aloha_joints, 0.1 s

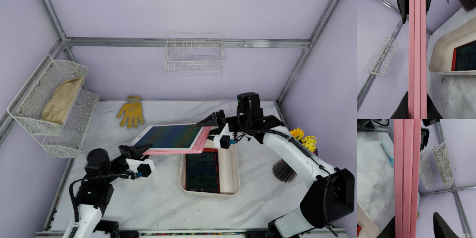R joints 20 89 78 -26 -65 -102, 304 -27 310, -1 97 -25, 40 23 89, 40. L joints -6 40 28 3 43 66, 251 161 270, 64 -76 -11, -45 -25 -85, 16. Camera -126 65 895, 63 -1 -77, -1 -100 1
[-0.104, 0.704, 0.484, 0.057, 0.755, 1.156, 0.17, 0.348, 1.545, 1.353, -0.456, -1.141, -1.773, 0.42]

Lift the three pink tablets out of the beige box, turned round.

[-0.101, 0.699, 0.474, 0.099, 0.763, 1.155, 0.00, 0.346, 1.541, 1.351, -0.485, -1.121, -1.770, 0.42]
